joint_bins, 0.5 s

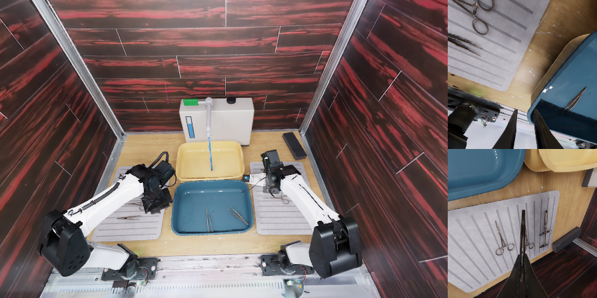R joints 12 76 56 -46 11 -70, 299 -266 133, 42 -9 -91, 90 -14 42, 4. L joints -32 81 63 -73 0 -57, 193 190 126, -4 1 -100, 44 -90 -3, 23. Camera -125 -57 894, 63 -1 -77, -3 -100 0

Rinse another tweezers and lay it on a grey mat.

77 125 121 101 108 75 0 83 156 149 135 129 107 64
